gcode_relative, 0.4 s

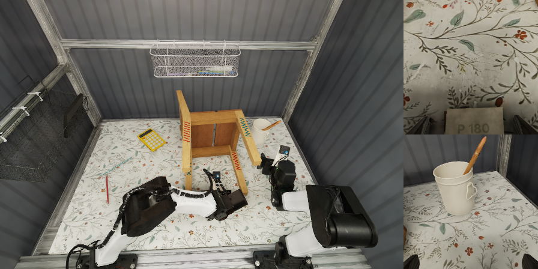R 375 -347 123, 95 -20 -25, -22 -97 -7, 93. L 264 -86 13, 72 1 -70, 1 -100 0, 78. Camera -121 -5 805, 68 -3 -73, -2 -100 2

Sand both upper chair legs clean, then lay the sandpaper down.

T1 G91 G1 X-24.0 Y32.5 Z-23.7 A-0.6 B-1.7 C-1.9 S93.4
T2 G91 G1 X-20.4 Y19.2 Z29.6 A0.3 B-1.5 C-4.5 S72.9
